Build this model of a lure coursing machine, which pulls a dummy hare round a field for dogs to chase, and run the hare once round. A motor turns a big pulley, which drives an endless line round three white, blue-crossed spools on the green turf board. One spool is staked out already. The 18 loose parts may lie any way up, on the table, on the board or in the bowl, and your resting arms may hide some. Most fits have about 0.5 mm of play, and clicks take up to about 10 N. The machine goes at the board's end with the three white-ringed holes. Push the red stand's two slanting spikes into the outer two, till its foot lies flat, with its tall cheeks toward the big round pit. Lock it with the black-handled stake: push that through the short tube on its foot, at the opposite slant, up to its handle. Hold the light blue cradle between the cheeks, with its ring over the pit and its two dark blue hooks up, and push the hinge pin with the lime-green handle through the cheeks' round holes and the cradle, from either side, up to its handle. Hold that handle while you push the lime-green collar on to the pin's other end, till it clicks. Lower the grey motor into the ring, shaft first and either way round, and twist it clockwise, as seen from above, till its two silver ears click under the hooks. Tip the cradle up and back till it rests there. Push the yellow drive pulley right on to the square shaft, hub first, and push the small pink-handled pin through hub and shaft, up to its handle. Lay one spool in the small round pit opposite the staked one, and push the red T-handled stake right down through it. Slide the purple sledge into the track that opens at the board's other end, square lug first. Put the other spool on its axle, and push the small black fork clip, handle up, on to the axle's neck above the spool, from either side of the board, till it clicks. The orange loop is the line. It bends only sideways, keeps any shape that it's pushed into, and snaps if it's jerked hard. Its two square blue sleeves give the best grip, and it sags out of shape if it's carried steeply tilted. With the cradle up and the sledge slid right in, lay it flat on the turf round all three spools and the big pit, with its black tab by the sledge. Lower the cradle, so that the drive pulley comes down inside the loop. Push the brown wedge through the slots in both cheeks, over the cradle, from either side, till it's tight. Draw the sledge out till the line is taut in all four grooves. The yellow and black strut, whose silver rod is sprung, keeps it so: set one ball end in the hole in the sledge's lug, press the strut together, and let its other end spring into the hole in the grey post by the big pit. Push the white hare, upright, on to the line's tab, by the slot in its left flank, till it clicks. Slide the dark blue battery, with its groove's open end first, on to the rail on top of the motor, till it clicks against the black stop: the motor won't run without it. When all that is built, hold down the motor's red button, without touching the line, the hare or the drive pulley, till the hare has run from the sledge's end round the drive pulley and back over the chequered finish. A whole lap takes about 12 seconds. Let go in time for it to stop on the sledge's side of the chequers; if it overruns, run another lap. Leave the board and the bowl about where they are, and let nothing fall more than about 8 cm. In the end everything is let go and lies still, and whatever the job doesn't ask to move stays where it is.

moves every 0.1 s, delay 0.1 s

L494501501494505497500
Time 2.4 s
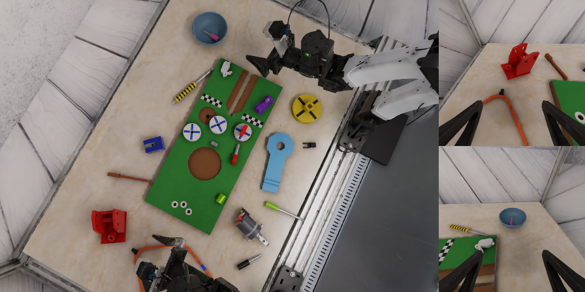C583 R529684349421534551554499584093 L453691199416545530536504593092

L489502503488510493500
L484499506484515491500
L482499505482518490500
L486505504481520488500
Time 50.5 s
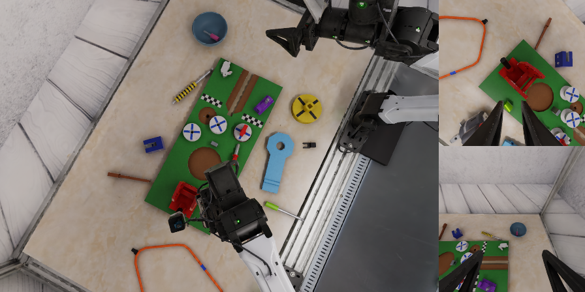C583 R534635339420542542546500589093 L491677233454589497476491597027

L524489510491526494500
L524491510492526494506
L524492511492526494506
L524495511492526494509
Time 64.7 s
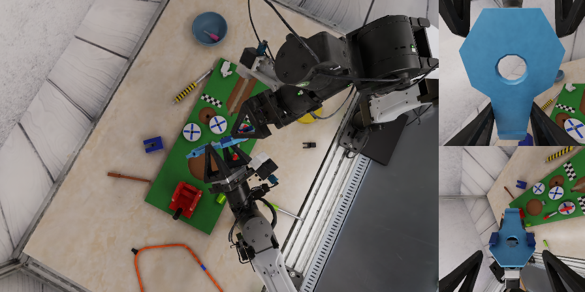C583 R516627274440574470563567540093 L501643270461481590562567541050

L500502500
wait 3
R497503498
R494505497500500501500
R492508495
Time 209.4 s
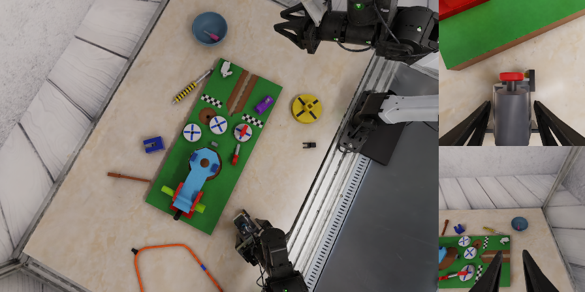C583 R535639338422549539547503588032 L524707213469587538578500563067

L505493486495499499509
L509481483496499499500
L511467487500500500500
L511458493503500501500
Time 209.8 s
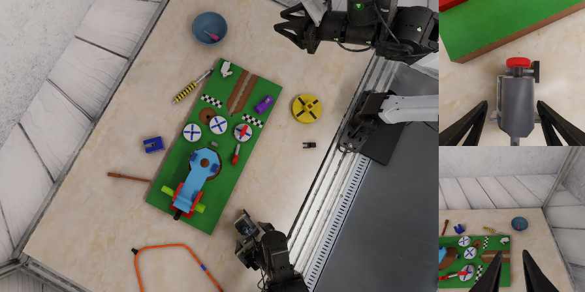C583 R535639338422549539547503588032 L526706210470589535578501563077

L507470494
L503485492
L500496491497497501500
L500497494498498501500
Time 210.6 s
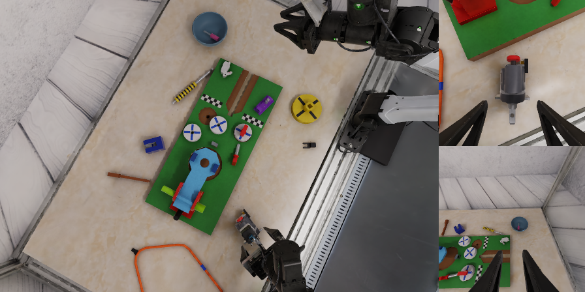C583 R535639338422549539547503588032 L528697208469588537578500563077

L500497502
hold
hold
hold
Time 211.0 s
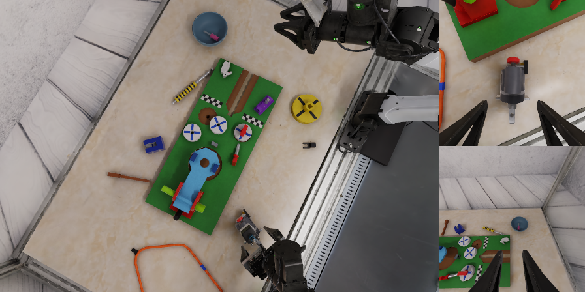C583 R535639338422549539547503588032 L528697208469587537577500563077

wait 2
L499494503
R500500500501500500500 L498488505501500500500
L498485506502501500500
L498489503
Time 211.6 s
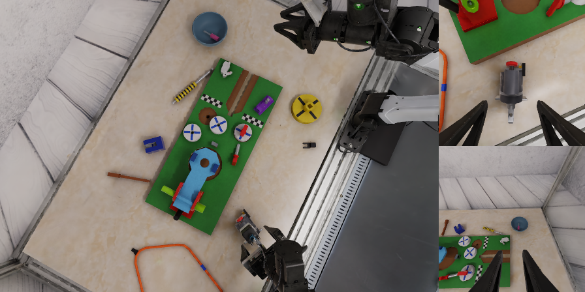C583 R535639338422549539547503588032 L528693210469586540577499563077

L499500500
L498507498
L497510498497500499500
L497512499
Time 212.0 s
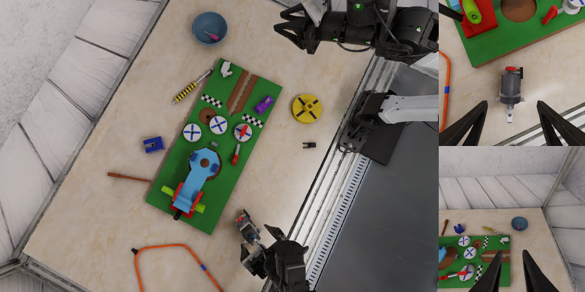C583 R535639338422549539547503588032 L527691210468586540577499563077

L498515499497501499500
L499513499
L500512498
L500510499
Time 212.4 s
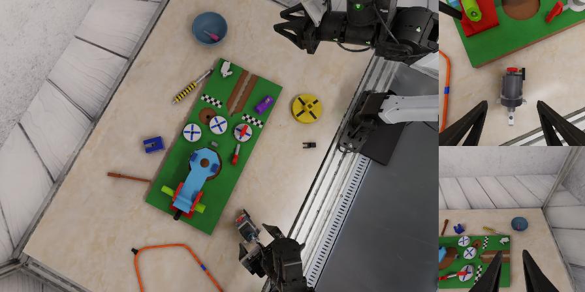C583 R535639338422548539546503589032 L526693211468586539577500564077

L500509498
L500509497
L501509497
L501508498
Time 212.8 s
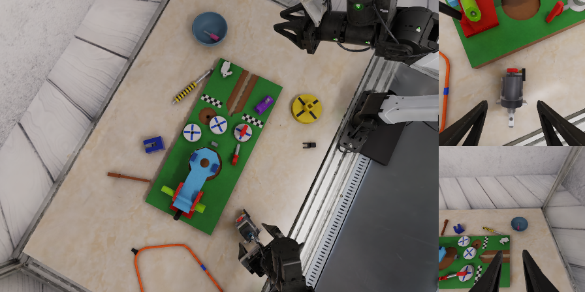C583 R535639338422548540547503588032 L526694211468586539577500564077

L501505499
hold
hold
hold
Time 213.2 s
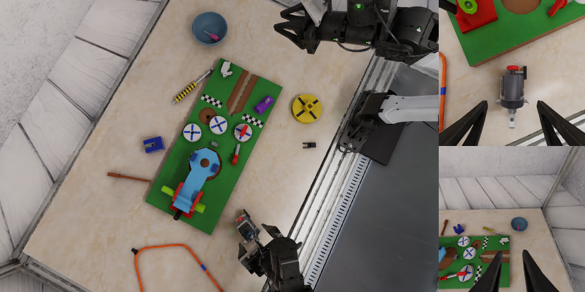C583 R535639338422548540547503588032 L526696210469587538578500563077

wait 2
L497507507502501500500
L494513512503502501500
L494513513503502501500
L494511513503502501500
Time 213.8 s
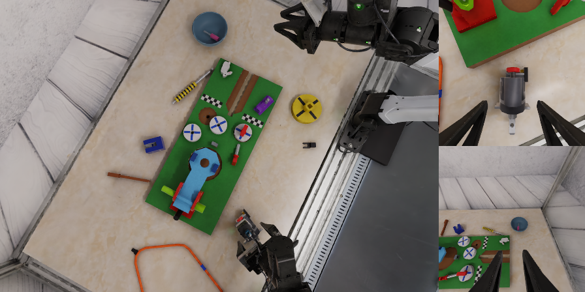C583 R535639338422548540547503588032 L525699211469587538578500563077

L494508513504501501500
L495508511503501501500
L496508509
L497505507
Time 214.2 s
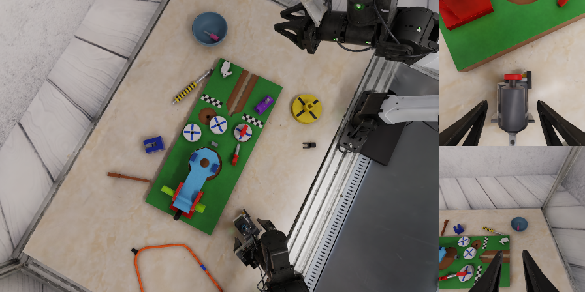C583 R535639338422548540547503588032 L524704213470587538579501562077

L497504506
L497505505501500500500
L497507504
L498507503
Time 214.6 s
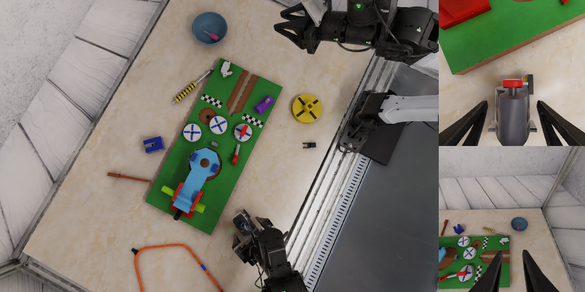C583 R535639338422548540547503588032 L523706214469587538579500562077

L499503502
L500500503
L499499503
L500499502
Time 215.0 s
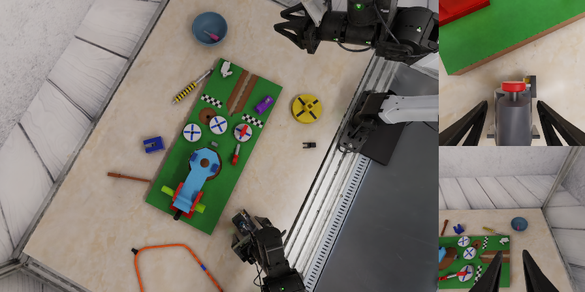C583 R535639338422548540547503588032 L523707214470587538579500562077

hold
hold
L500500500499500500460
L500500500499500500460
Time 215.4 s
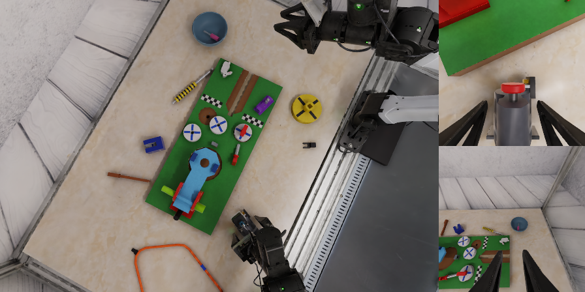C583 R535639338422548540547503588032 L523707214469587539579500562067

L500500500499500500460
L500499500499500500460
L500499500500500500460
L500499500500500500460
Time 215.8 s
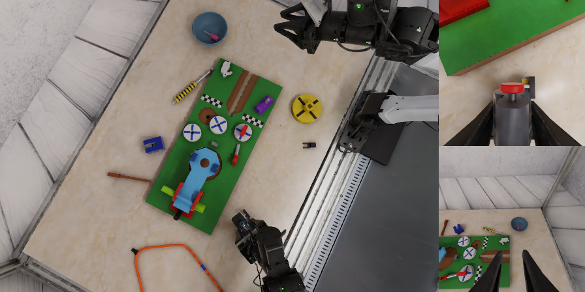C583 R535639338422548540547503588032 L523707214470587539579500562050

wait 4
R496504485497493498500 L499487504501501501490
R492508470494486497500 L497474508503501503490
R492508469494485496500 L497472509503501503490
R491508466494484496500 L494462520511502506490
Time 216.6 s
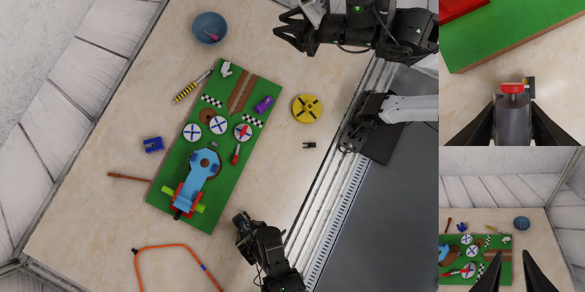C583 R534640335421550535542504591032 L523706214470588536579501562050

R492506466494484496500 L492456527515503508490
R490505463493483497500 L491451533518503510490
R492503471494486497500 L492457530516503509490
R491503467493484497507 L491457535519503511490
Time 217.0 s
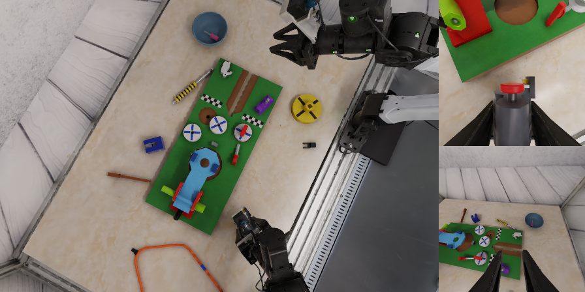C583 R532643326418554521529508595032 L522698218468584543580500560050

R489502460492482497507 L490457539523504513490
R490500463493483497500 L490459538523503513490
R489501460492482497516 L489454543526503514490
R489501458491480496516 L489453545528503515490
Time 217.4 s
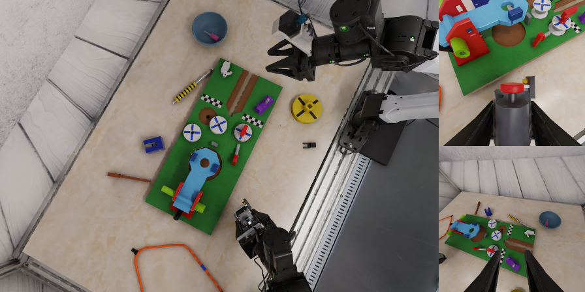C583 R530645316418557506516513598042 L521692224465577553583499556050

R491501462492482497509 L491458539525502513490
R491501459491481497517 L491458540526502513490
R491501456491480496516 L491457541527502514490
R492500460492483497508 L492459537526502512490
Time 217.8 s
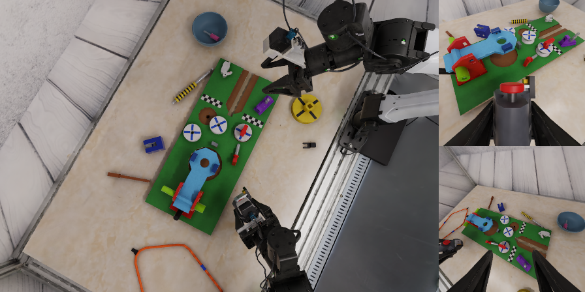C583 R527646307420559491503519598062 L520686232461566564585498553050

R492500458491482496516 L492454538528502513490
R493501456490481496516 L492448540530502514490
R493500461491483496509 L493450536528501513490
R492501459490482495500 L494447537530501513490
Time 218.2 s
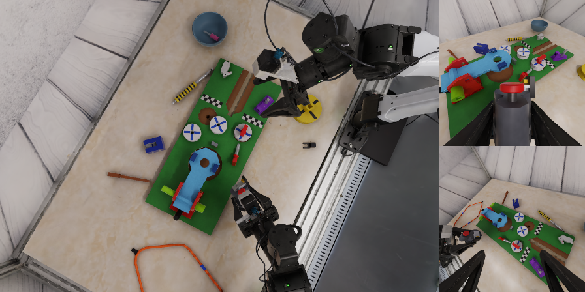C583 R524648294426561471485527595086 L518682241458552574586499550050

R493501456490481495500 L494443537532501514490
R493499461491483496500 L494447532530501512490
R495500461491483496500 L495444532531501513490
R496499465492484496500 L495441530532500513490
